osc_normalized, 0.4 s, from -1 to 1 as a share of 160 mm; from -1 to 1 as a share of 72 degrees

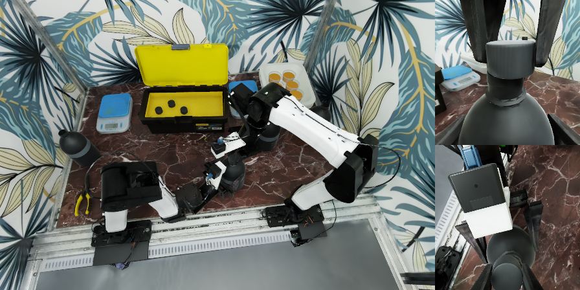R 149 -101 212, -21 40 -89, 91 42 -3, 29. L 147 -95 133, 62 -79 2, -79 -62 0, 83. Camera -181 -28 852, 51 -4 -86, -10 -99 -2

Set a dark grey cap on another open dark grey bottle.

[0.004, -0.002, -0.055, 0.003, -0.005, -0.049, 0.46, 0.002, 0.002, -0.001, 0.002, -0.001, 0.002, -0.72]
